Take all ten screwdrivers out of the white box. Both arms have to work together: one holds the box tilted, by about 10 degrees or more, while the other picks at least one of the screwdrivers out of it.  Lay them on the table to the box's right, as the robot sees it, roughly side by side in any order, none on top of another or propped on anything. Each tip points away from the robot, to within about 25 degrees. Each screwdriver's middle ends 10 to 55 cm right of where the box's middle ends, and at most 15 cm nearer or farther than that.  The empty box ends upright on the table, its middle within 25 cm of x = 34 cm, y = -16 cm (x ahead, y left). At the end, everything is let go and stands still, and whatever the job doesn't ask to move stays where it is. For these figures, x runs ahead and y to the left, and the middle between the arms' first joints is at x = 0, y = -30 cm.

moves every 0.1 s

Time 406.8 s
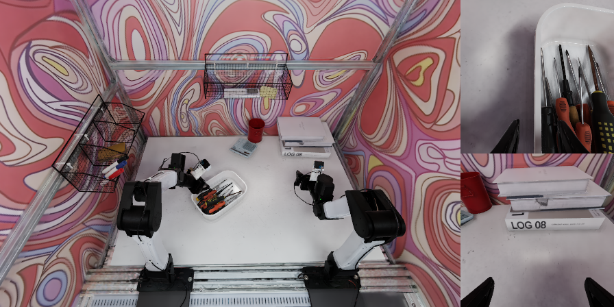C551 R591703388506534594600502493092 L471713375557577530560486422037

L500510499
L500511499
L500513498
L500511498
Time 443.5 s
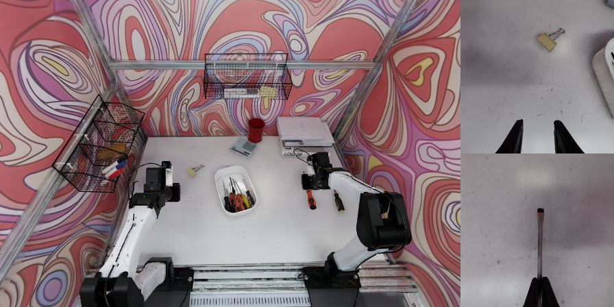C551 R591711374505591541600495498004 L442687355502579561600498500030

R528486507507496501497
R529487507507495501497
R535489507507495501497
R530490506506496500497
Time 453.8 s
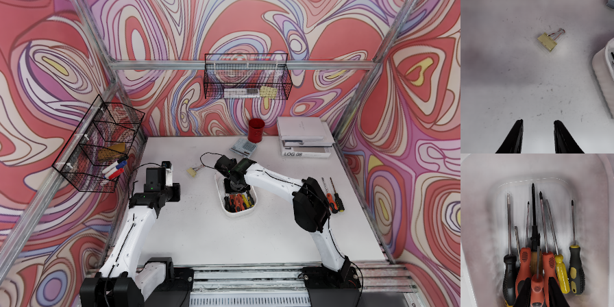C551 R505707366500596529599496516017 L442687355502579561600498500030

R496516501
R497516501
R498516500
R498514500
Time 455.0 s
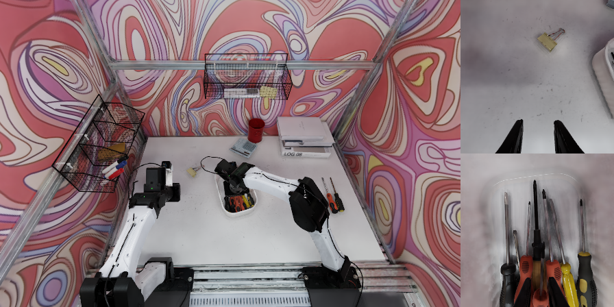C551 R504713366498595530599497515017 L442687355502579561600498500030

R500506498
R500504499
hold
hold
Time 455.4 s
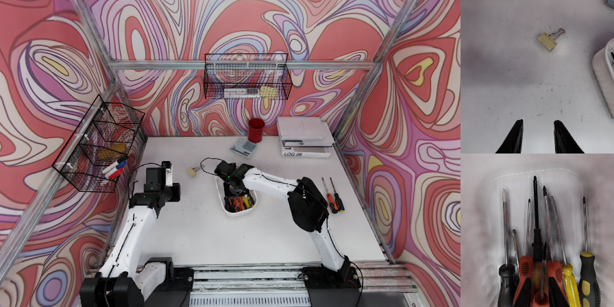C551 R504715366499595530599497515017 L442687355502579561600498500030

hold
hold
R500500500500501500482
R500500500500501500482
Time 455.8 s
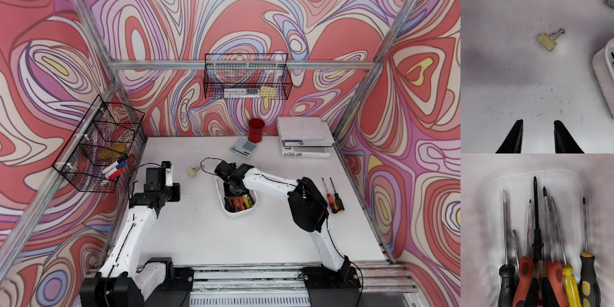C551 R504715366499595530599497515003 L442687355502579561600498500030

hold
hold
R502496498
R503493497499500499500
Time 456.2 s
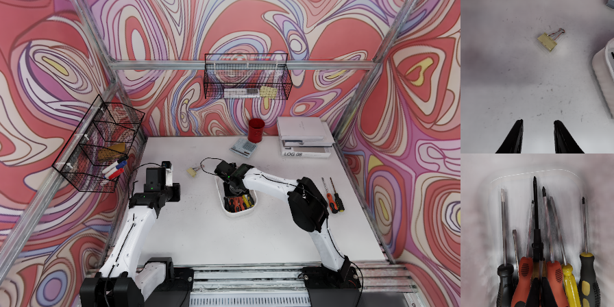C551 R504715366499595530599496515002 L442687355502579561600498500030

R503483498
R503473499
R502465499497500500499
R502461500495500500499
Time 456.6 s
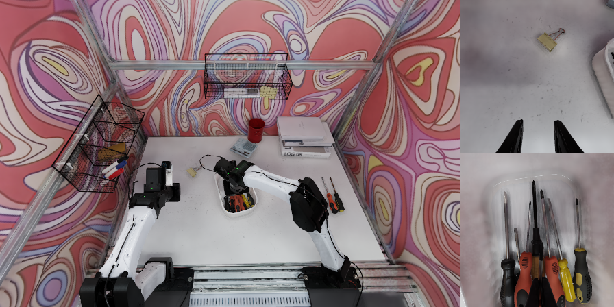C551 R504709366500596529599496514002 L442687355502579561600498500030

R504465497489500501499
R505473493483499501499
R511483490478500500499
R514487487475500499499
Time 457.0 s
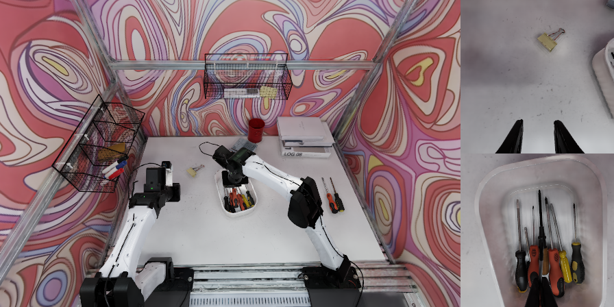C551 R503700368497598520599500513002 L442687355502579561600498500030

R512489486479499500499
R508489485483498501499
R507492484487497501499
R505493488491497501499
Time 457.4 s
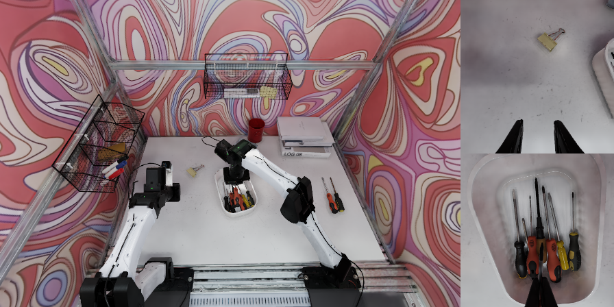C551 R504698367498600508599501512002 L442687355502579561600498500030

R505495491494497501499
R504495494495498501499
R503495496496498502499
R502495497497498502499
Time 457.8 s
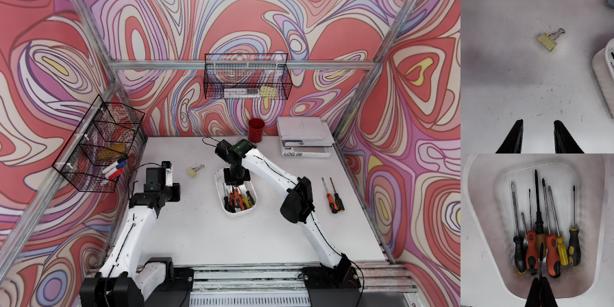C551 R504698365498600505599502513002 L442687355502579561600498500030

R502496499498499502499
R501496499
R500496499
R499496499
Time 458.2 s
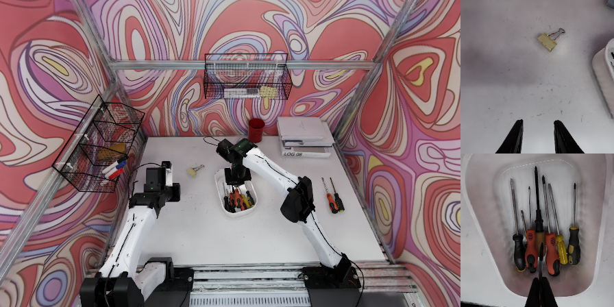C551 R505698365497600503599503513002 L442687355502579561600498500030

R500496500
R500496500
R500496500
R500496500
R500496500
R500496500
R500496500
R505496504
R510497507502501502499
R525497509501501501499
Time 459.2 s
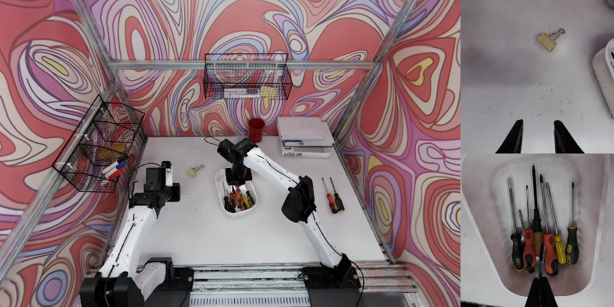C551 R507698365498600502599502513002 L442687355502579561600498500030

R537497510500502501499
R536496512500502501499
R536498512500501501499
R536502510499500500499
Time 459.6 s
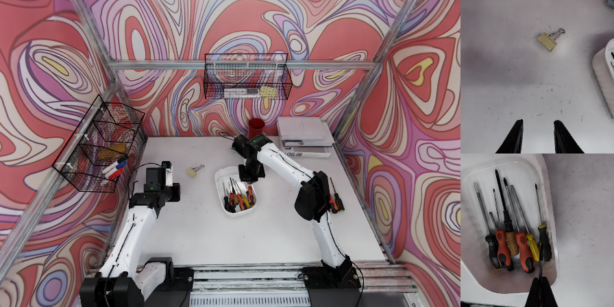C551 R521697368498600500600502509002 L442687355502579561600498500030

R539504507498500499499
R526503506
R526502507
R529503507500499501499
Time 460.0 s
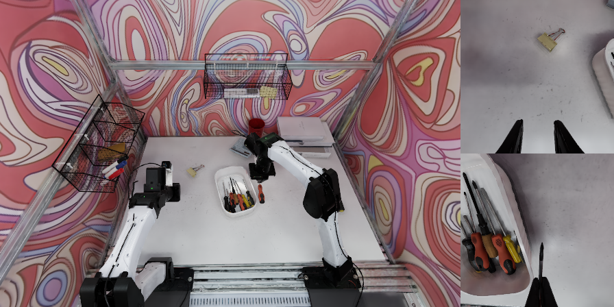C551 R532698370500600498600500507002 L442687355502579561600498500030

R536505507
R542506509
R542507509502500501499
R540508507
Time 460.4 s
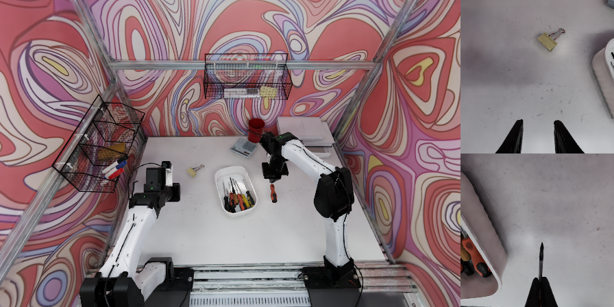C551 R546700371500600496600500504002 L442687355502579561600498500030

R524506506502498501499
R525506507502497500499
R529508505502497499499
R539511503
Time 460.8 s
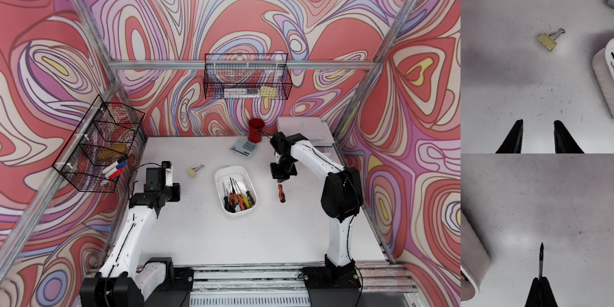C551 R556702372499600497600501505002 L442687355502579561600498500030

R532507503
R532507505501499499499
R533508505
R540511503
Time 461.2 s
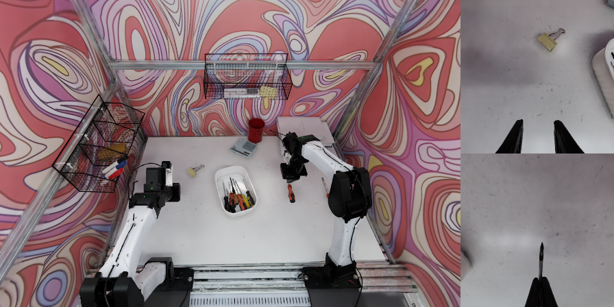C551 R567704373499600497600501504002 L442687355502579561600498500030

R532509502
R533508503501499498499
R533508503501498498499
R540510502501498498499
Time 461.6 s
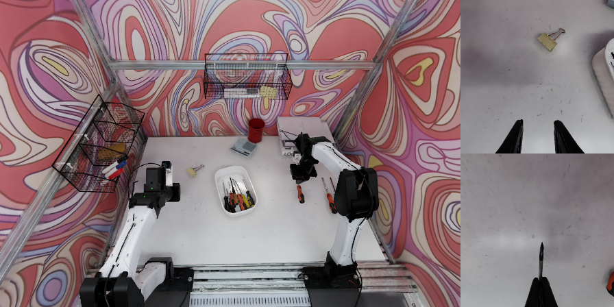C551 R578706373499600496600501502002 L442687355502579561600498500030

R532508502
R534508502501498497499
R534508503501498497499
R540510502500498498499
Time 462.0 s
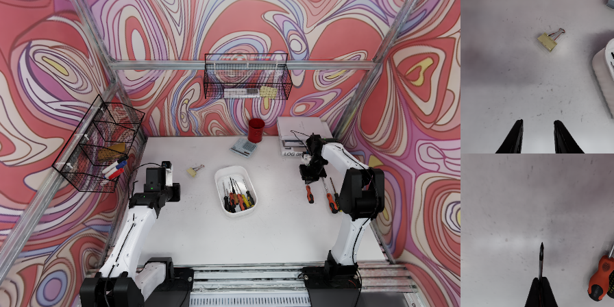C551 R589708374500600497600500501002 L442687355502579561600498500030

R533509501
R534512502
R533516502499497498499
R534519503499498498499
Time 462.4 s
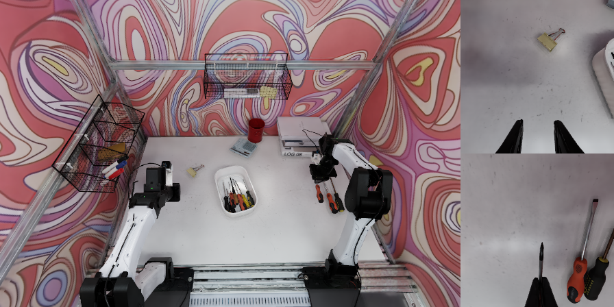C551 R600708375501600500600499500002 L442687355502579561600498500030

R531526503499498498499
R524531502498498498499
R514533501497497498499
R507533500496498499499
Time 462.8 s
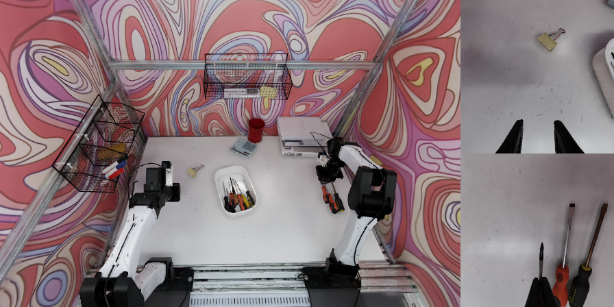C551 R607712376502600501600498501002 L442687355502579561600498500030

R504530499496498499499
R503529497496499499499
R502527496496499499499
R502525495496500499499
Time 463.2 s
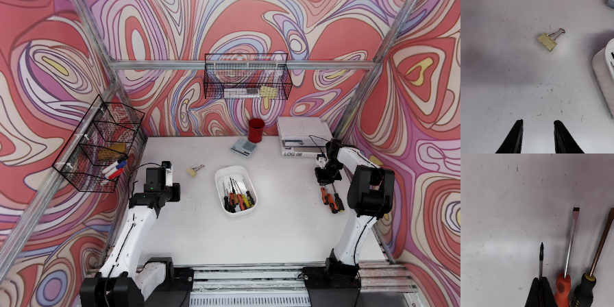C551 R607716376502600501600498502002 L442687355502579561600498500030

R502524494495500499499
R502524492494500500499
R501524490493500500499
R501522491493500500499
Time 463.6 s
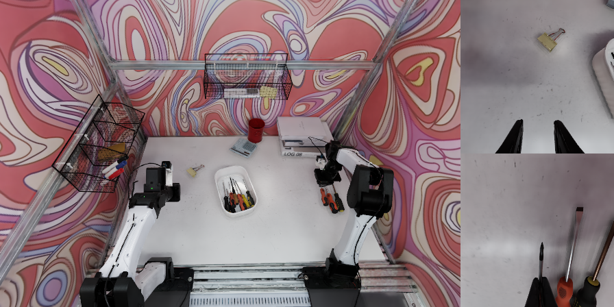C551 R607718376502600500600498502002 L442687355502579561600498500030

R501520492494500500499
R502518493494500500499
R502517494495500500499
R502517494495500500499
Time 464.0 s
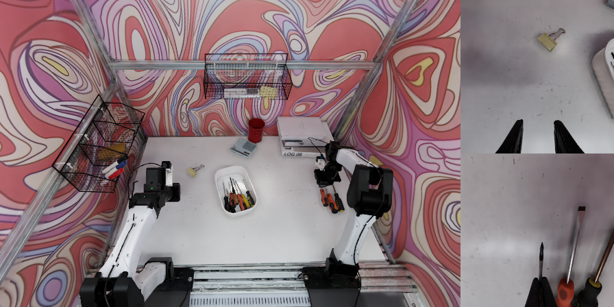C551 R607719376502600499600498502002 L442687355502579561600498500030

R501516494495500500499
R501514494496500499499
R501509496
R501503499
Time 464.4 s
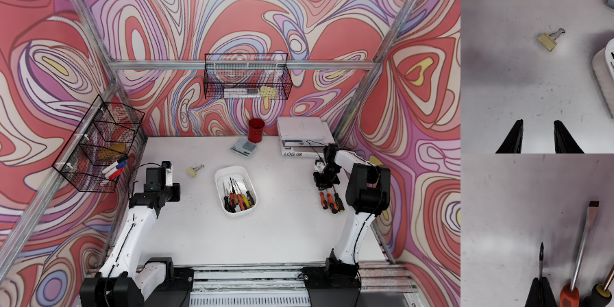C551 R608723374502600495600498502002 L442687355502579561600498500030

hold
hold
hold
hold
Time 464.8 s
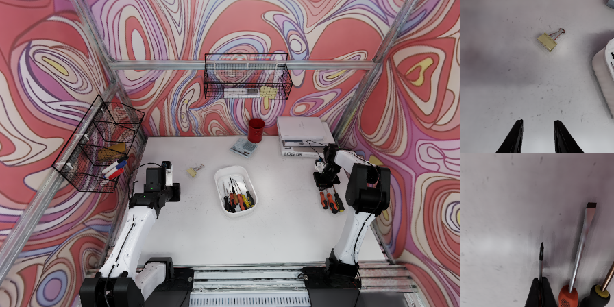C551 R608723374503600495600497502002 L442687355502579561600498500030

R499499500500500500514
R499499500500500501513
R499492500500500501509
R499484500
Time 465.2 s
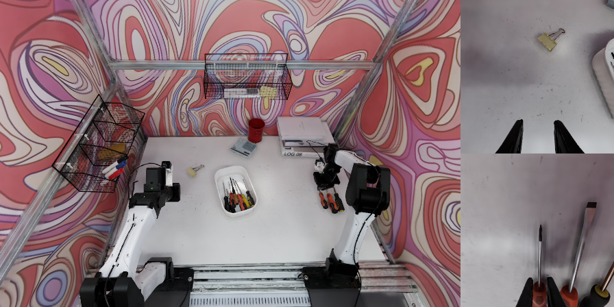C551 R608723374503600495600498502014 L442687355502579561600498500030

R493469500500499500500
R487455502502498500500
R473457501504496500500
R461462499506495500500
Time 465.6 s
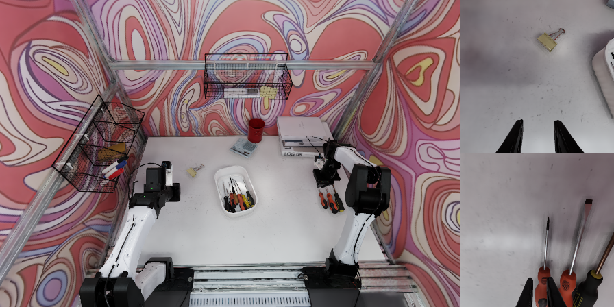C551 R604716374503600495600497505014 L442687355502579561600498500030

R457469498506495501500
R456477497506496501500
R458483496506498501500
R456485496506498501500
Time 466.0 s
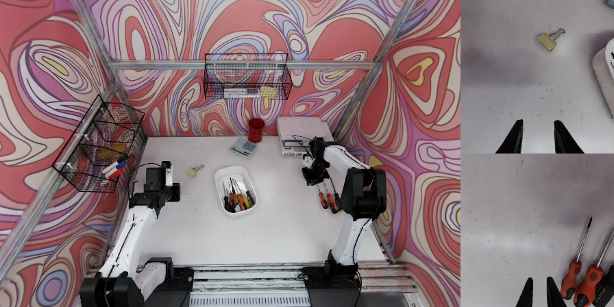C551 R590711374503600498599497513014 L442687355502579561600498500030

R468485500507499501500
R467484502508499502500
R465484502508499502500
R458483502509498502500
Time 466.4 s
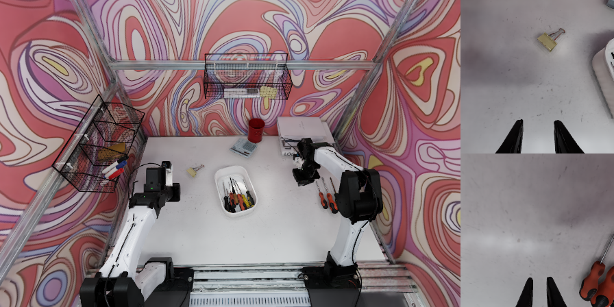C551 R579710373503600501598496518014 L442687355502579561600498500030

R466484502508499502500
R465484502508499503500
R464484502508499503500
R459483502509498503500
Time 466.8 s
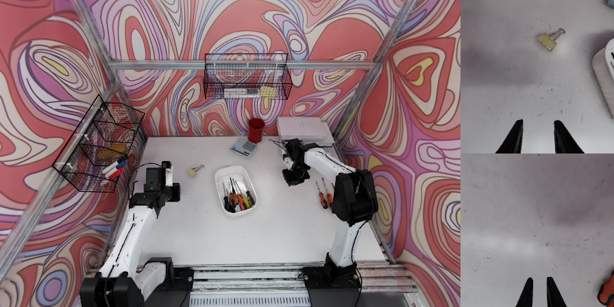C551 R568710373502600505597497522014 L442687355502579561600498500030

R466483503509498503500
R465481504509498503500
R463480506510499503500
R457479508510498504500
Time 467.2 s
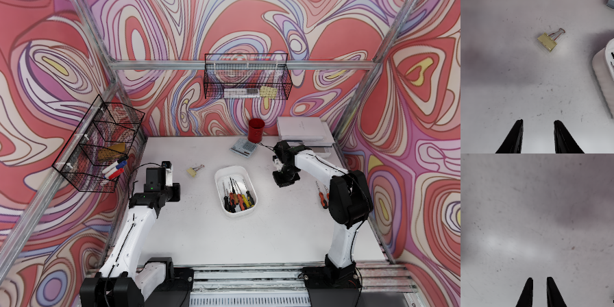C551 R556709371502600508596496528014 L442687355502579561600498500030

R465479509510499504500
R464481509509498504500
R462485507508498503500
R456485508509498503500
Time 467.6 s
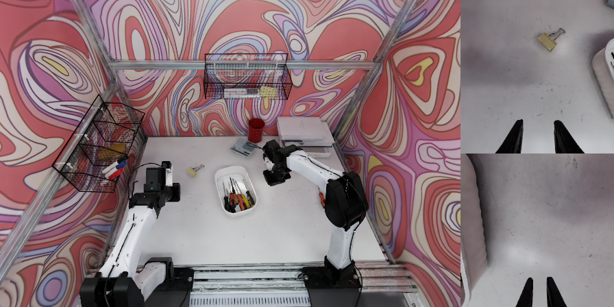C551 R545705372499599515595496532014 L442687355502579561600498500030

R464490507507498503500
R464493505506499503500
R462493506506499503500
R456490508507498503500
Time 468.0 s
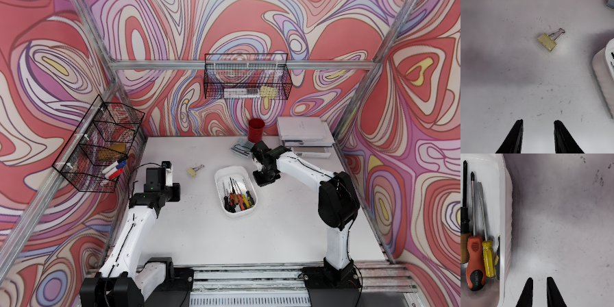C551 R533704372497598518593496537014 L442687355502579561600498500030

R464490507506499503500
R467493505505500503500
R472495505504501502500
R473497507504502502500
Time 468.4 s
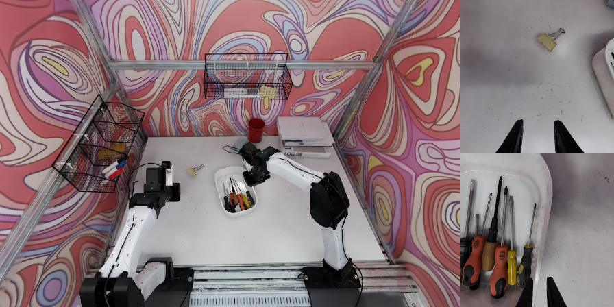C551 R523704373495598521592496540014 L442687355502579561600498500030

R476497506503502502500
R477496502503501502500
R482495503503502502500
R485495503503502501500
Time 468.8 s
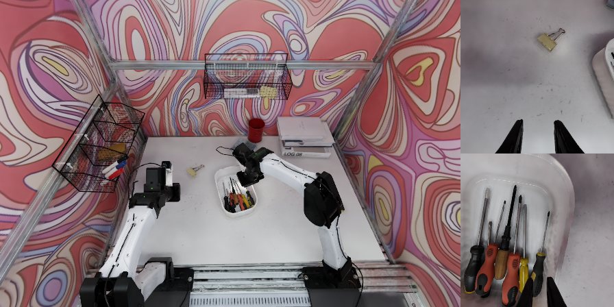C551 R517705373494597522591497540014 L442687355502579561600498500030

R487495504502502501500
R487496503
R487496502
R488497502
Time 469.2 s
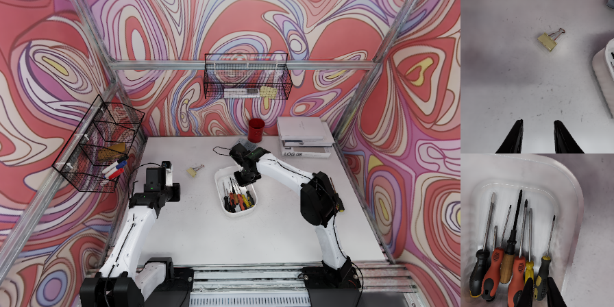C551 R514705373494597522591496540014 L442687355502579561600498500030

R489496502
R492496502
R495495502502502501500
R495494503502502501500
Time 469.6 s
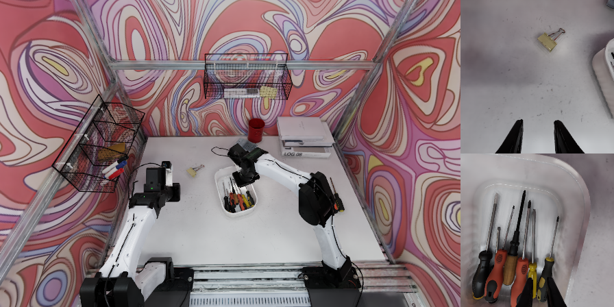C551 R513706373494597522592496540014 L442687355502579561600498500030

R495494503502502501500
R495494503502501501500
R496495502
R498498501
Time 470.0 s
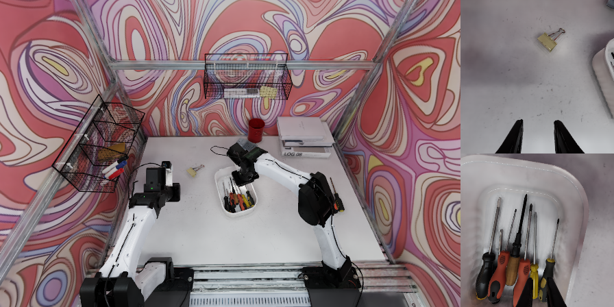C551 R512704374494597523592496539014 L442687355502579561600498500030

hold
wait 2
R497506500
R495513499500501501500
R494526499
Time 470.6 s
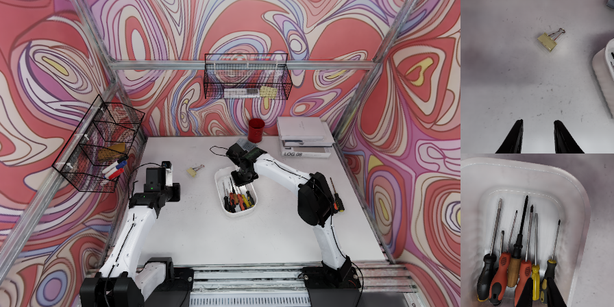C551 R511705374493597524592497539014 L442687355502579561600498500030

R496535499
R498539499
R498528501
R497521502
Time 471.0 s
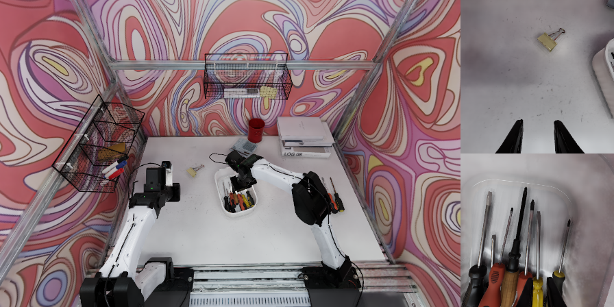C551 R511715373495597523592496538014 L442687355502579561600498500030

R498517502
R499519500
R500520499
R500519499
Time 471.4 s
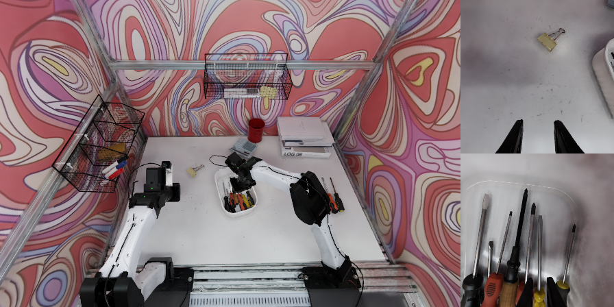C551 R510718374494597524593497538014 L442687355502579561600498500030

R501515498
R501514498
R501514498
R501516498
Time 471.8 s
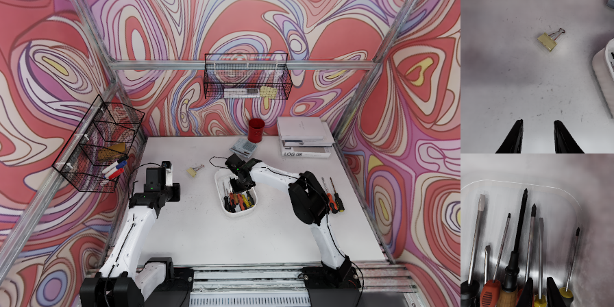C551 R510721374493597524593497538014 L442687355502579561600498500030

R502516497
R502513497
R502509497
R502507497
